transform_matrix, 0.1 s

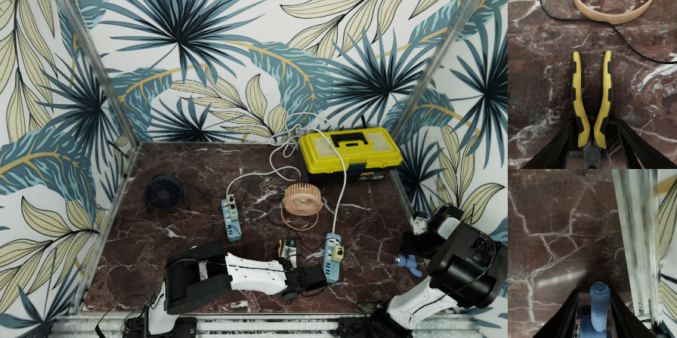R 235 -492 15, 15 -5 -99, -27 -96 0, 39. L 169 -57 15, 50 -8 -86, -19 -98 -2, 58. Camera -109 59 889, 62 -2 -78, -1 -100 2
right matrix: 0.951 -0.270 0.152 0.235 -0.266 -0.963 -0.047 -0.492 0.159 0.005 -0.987 0.015; gripper: 0.039
left matrix: 0.846 -0.191 0.498 0.169 -0.175 -0.981 -0.079 -0.057 0.504 -0.020 -0.864 0.015; gripper: 0.058

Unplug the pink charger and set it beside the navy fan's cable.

right matrix: 0.951 -0.271 0.148 0.235 -0.267 -0.963 -0.048 -0.491 0.156 0.006 -0.988 0.039; gripper: 0.040
left matrix: 0.849 -0.194 0.492 0.165 -0.177 -0.981 -0.080 -0.058 0.499 -0.019 -0.867 0.038; gripper: 0.060
